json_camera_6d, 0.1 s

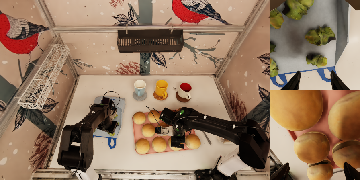R 230 265 816, 12 60 79, 17 -80 58, 92. L -157 244 888, 2 62 78, 95 23 -21, 55. Camera 897, -1 -61 -79
{"right": {"position": [0.230, 0.265, 0.816], "rotation": [-0.978, -0.059, 0.198, 0.165, -0.797, 0.580], "gripper": 0.092}, "left": {"position": [-0.157, 0.244, 0.888], "rotation": [0.307, -0.748, 0.588, 0.952, 0.228, -0.206], "gripper": 0.055}}

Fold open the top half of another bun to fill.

{"right": {"position": [0.232, 0.272, 0.811], "rotation": [-0.979, -0.053, 0.198, 0.161, -0.798, 0.581], "gripper": 0.093}, "left": {"position": [-0.157, 0.241, 0.888], "rotation": [0.307, -0.754, 0.581, 0.952, 0.229, -0.205], "gripper": 0.055}}
